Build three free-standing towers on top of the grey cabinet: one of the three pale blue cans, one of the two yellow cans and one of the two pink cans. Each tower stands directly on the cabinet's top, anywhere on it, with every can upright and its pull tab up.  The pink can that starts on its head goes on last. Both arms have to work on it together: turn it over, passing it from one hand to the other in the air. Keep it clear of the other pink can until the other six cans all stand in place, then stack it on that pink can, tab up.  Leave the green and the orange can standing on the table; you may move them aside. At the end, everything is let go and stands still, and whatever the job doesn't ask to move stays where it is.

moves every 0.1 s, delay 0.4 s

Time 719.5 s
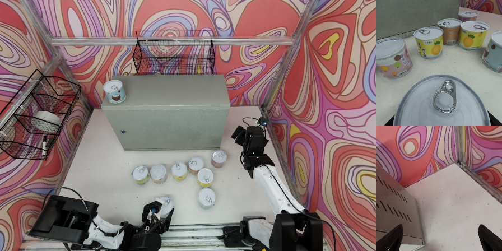C551 R567671378523544587588528462093 L473709310545534583587503452074

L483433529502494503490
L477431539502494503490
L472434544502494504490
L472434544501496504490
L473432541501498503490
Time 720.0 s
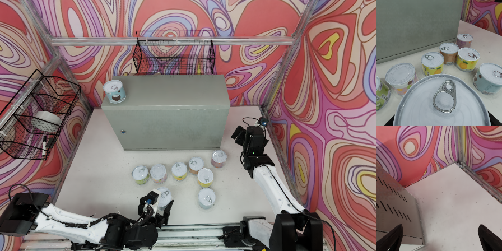C551 R567671378523544587588528462093 L473687313544532584589499454074

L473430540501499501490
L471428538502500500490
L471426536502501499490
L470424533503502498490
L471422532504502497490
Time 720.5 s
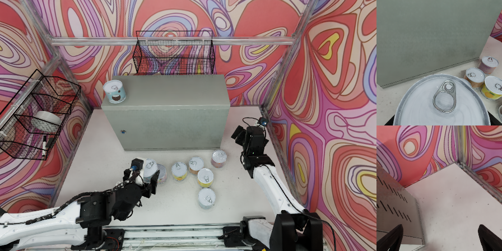C551 R567671378523544587588528462093 L459663332529534589595502468074

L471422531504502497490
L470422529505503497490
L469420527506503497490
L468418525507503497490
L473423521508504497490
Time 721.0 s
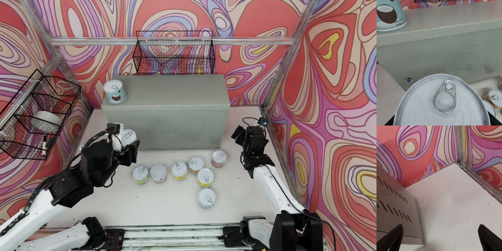C551 R567671378523544587588528462093 L441639350518538591598503480074

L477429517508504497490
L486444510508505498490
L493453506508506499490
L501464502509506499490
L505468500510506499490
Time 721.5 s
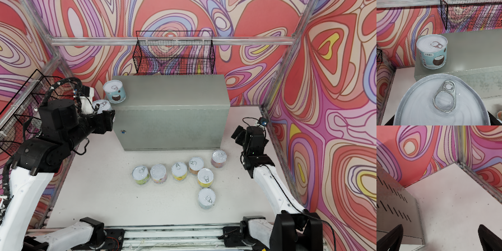C551 R567671378523544587588528462093 L422616363510540591599501489074

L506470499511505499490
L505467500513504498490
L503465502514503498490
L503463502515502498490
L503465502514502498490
